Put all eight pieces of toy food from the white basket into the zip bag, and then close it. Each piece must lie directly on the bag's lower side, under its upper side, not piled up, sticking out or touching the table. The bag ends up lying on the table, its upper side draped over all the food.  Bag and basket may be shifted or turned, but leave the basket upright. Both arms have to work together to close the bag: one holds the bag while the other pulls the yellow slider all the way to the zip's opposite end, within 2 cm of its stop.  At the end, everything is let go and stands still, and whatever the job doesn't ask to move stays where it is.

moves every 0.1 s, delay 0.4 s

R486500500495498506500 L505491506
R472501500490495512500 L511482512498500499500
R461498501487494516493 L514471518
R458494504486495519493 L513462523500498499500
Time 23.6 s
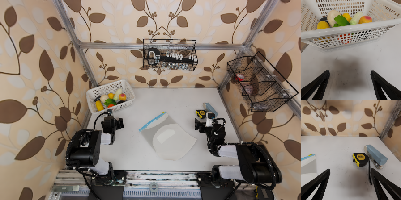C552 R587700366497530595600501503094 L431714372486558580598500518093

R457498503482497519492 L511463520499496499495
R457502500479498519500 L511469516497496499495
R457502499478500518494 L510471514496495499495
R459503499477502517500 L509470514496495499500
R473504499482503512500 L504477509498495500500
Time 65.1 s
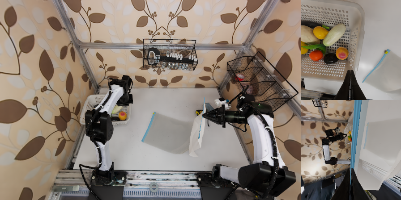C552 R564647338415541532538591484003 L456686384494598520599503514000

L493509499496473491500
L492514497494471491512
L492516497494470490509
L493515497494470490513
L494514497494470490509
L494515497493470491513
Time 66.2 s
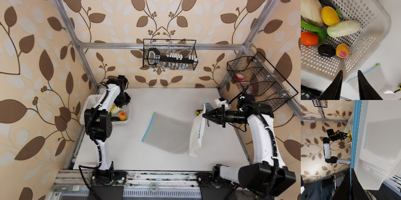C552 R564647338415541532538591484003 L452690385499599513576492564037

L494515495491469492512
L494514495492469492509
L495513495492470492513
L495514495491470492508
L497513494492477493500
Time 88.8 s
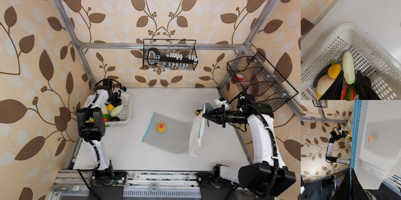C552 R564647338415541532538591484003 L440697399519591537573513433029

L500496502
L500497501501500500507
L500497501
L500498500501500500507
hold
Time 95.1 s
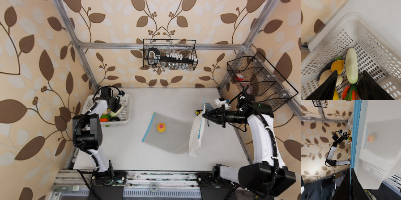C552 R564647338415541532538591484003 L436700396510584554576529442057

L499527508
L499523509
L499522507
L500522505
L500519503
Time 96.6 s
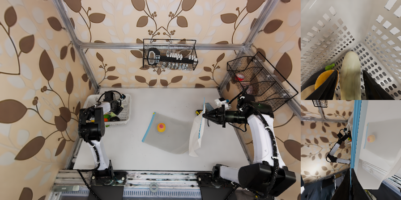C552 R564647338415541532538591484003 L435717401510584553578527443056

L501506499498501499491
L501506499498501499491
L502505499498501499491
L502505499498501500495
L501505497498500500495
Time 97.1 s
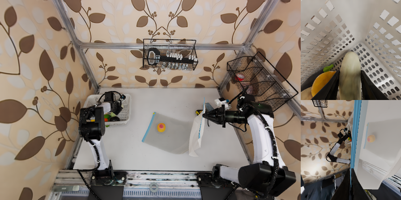C552 R564647338415541532538591484003 L435718402510584553578526443044

L501505497498500500495
L501505496498500500506
L501505496
L501505496
L501505496
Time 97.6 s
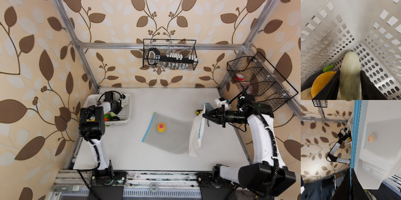C552 R564647338415541532538591484003 L435718402511584553578526443043

L501505496
L501505496
L501505496
L502489490
L503473485
L506451476
L509431469
L517416467501502500500
L514432477
L520436476502503500500
L531444473500506500500
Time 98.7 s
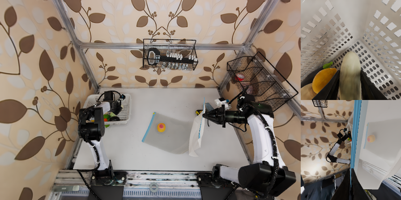C552 R564647338415541532538591484003 L435713398511586549578523442044

L543441469500509501500
L549443473503511501500
L546452477505510501500
L539465479504509501500
L525474485503506501500
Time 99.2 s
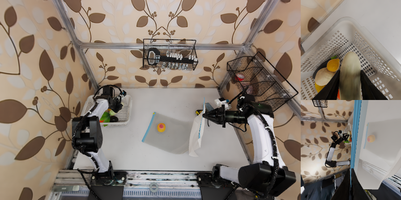C552 R564647338415541532538591484003 L445694389515587547574521436044

L526477489504506501500
L531476491506507501500
L539477492507509501500
L532477493507508500500
L530480496507507500500
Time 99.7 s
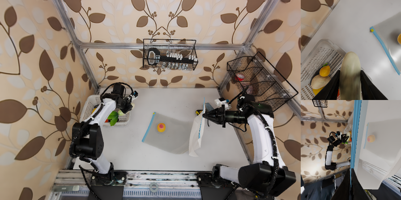C552 R564647338415541532538591484003 L462687382522588542564520426044

L531483498507506500500
L539486498508508500500
L534487501508507499500
L533490504507507499500
L533491505507506499500
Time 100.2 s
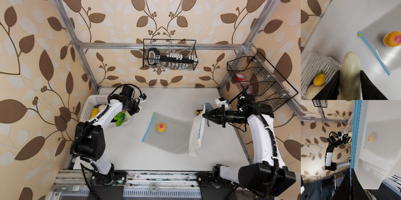C552 R564647338415541532538591484003 L476688377527588539554519418044

L541491504507508499500
L535488503508507498500
L535487504508506498500
L536487505508506498500
L543489505508507498500
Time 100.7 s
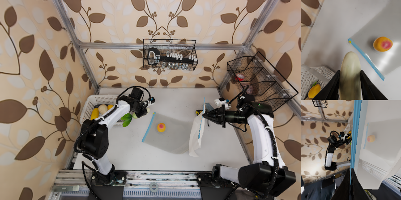C552 R564647338415541532538591484003 L491691374532588534543519412044

L536489504508506498500
L536489503508505498500
L537488504508505497500
L543488506508506497500
L536487505508505497500
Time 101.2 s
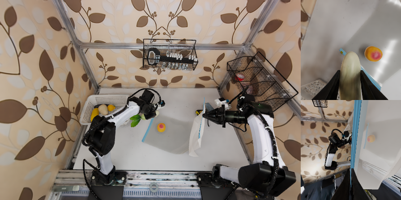C552 R564647338415541532538591484003 L506695371536588531532519407044

L537487504507505497500
L538487504507504497500
L544488504507505497500
L535488503507504497500
L537489501506504497500
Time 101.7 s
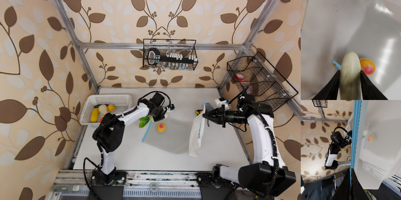C552 R564647338415541532538591484003 L519698369539588528523520405044

L538488502506504497500
L545488503507504497500
L535489502506503497500
L535490498505503498500
L536490499505503498500
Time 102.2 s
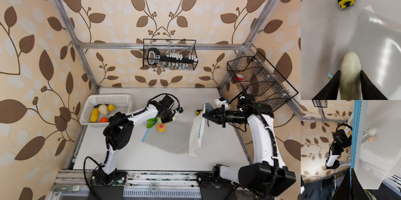C552 R564647338415541532538591484003 L534701368542587525516520403044

L543489501505504498500
L532490500504503498500
L524500497503502499500
L515506497503501500500
L515507500504500499500
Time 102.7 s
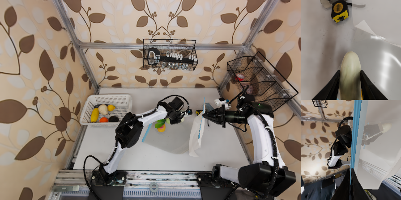C552 R564647338415541532538591484003 L550704367545586524510522403044

L514500504505499498500
L512495507506499496500
L511490507506499495500
L510490506506499495500
L508494505506499496500
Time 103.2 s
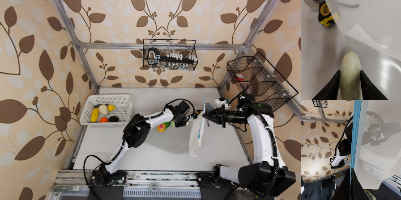C552 R564647338415541532538591484003 L555714364543588520506520402044

L505499503505499497500
L504501502504499498500
L504500502504499498500
L505499503504500498500
L505496503504500498500
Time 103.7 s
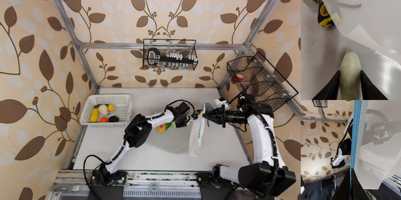C552 R564647338415541532538591484003 L557715365545586522507522403044

L505493503504500498500
L504491502504500498500
L504490502504500498500
L504490502504500498500
L503490502504500499500
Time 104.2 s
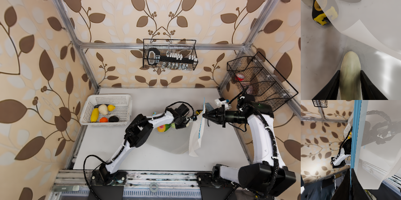C552 R564647338415541532538591484003 L557719365545586522507521403044

L503490501504500499500
L502491501503500499500
L501491501
L500490501
L500491501
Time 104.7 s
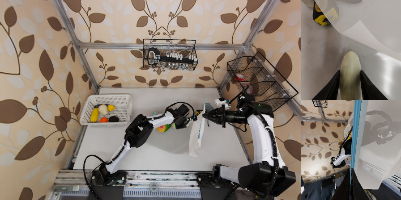C552 R564647338415541532538591484003 L558719365546586524507523403044

L500491501
L500491501
L500493501
L500494501
L500497500
hold
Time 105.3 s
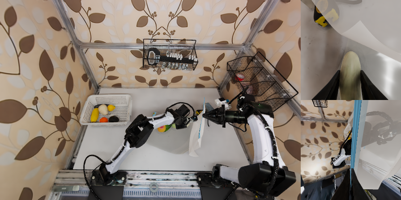C552 R564647338415541532538591484003 L558718365546585525507524403044

hold
hold
L500501500499500500526
L500501500499500500526
L500501499499500500515
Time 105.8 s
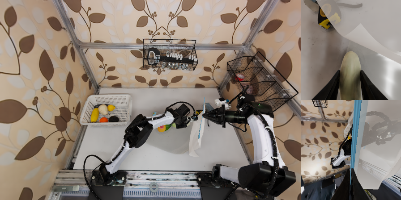C552 R564647338415541532538591484003 L558716365547585526507525403044

hold
hold
hold
L497489496
L495478493
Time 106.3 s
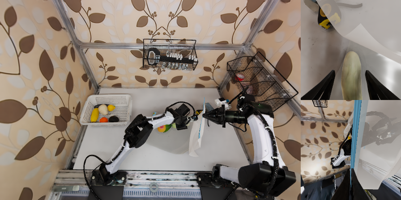C552 R564647338415541532538591484003 L558716365547585526507525403069

L491465491499498499500
L488456490498495499500
L475465494494488499500
L464479498491482499500
L467496500491484501500
L461503505490481501500
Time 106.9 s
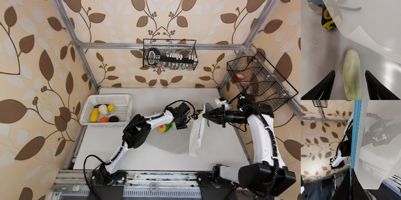C552 R564647338415541532538591484003 L557707364547584526508525404069

L458504509490479501500
L464504507492482501500
L463497509493480499500
L461495510493478498500
L467499507494482499500
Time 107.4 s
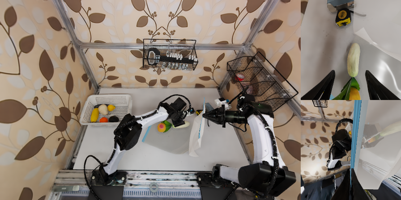C552 R564647338415541532538591484003 L545700364544586527526516405069

L464498510494480499500
L461499509493478500500
L467502506493481501500
L463500507493479500500
L459500508493477499500
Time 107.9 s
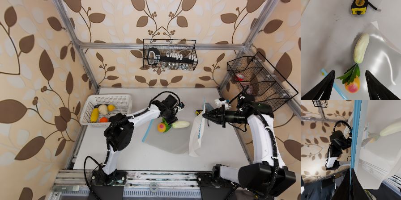C552 R564647338415541532538591484003 L533696367540587530547508412069

L466503505494482500500
L463500507493480500500
L461500507493478499500
L454501507491474499500
L449500507491472499500
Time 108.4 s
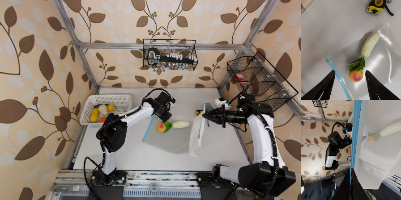C552 R564647338415541532538591484003 L520693370535588532566501425069

L464501504493479500500
L468503502493481500500
L471506501493483500500
L469506502493482501500
L474506502495486501500
